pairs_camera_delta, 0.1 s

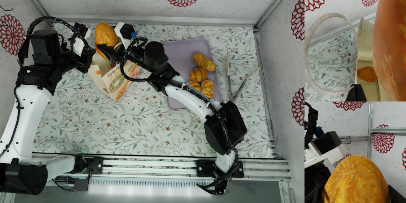R -148 -209 623, -87 -49 -1, 46 -84 29, 79. L -220 -181 679, 42 -47 78, 84 53 -13, 2. Camera 874, 1 -29 -96

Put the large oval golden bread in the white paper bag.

R: position x=+8 y=+0 z=-17 rotation rx=+3.8 ry=-4.4 rz=+2.4 grip=-5 | L: position x=+0 y=+0 z=+0 grip=-2
